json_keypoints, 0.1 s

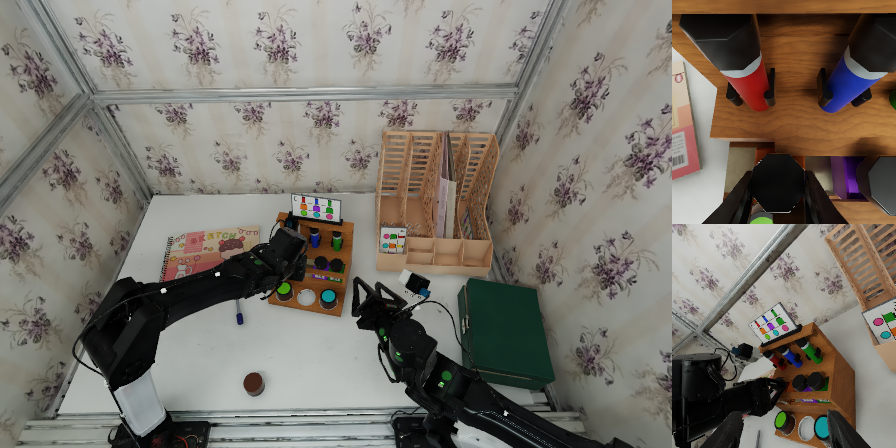R 237 -149 243, 95 30 -9, 17 -75 -64, 57. L 395 32 113, 68 -13 -72, -21 -98 -2, 34. Camera -127 -76 873, 65 -1 -76, -2 -100 0
{"right": {"points": [123.2, -184.5, 253.7, 230.7, -120.2, 267.3, 243.8, -177.5, 218.0]}, "left": {"points": [312.7, 47.8, 199.3, 389.2, 5.3, 113.0, 400.4, 58.0, 113.8]}}

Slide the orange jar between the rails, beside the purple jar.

{"right": {"points": [123.2, -184.5, 253.7, 230.6, -119.9, 267.5, 243.9, -177.8, 217.8]}, "left": {"points": [309.9, 38.0, 199.2, 389.3, 12.6, 112.3, 393.4, 32.2, 112.6]}}
